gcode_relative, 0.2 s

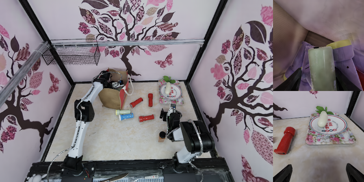R 360 -306 89, 94 -9 -34, -10 -99 -3, 93. L 583 109 84, 36 -43 -83, -93 -26 -27, 59. Camera -128 -59 913, 64 0 -77, -2 -100 -1

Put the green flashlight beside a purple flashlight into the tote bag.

T2 G91 G1 X4.7 Y1.8 Z25.1 A0.9 B-4.4 C2.8 S59.7
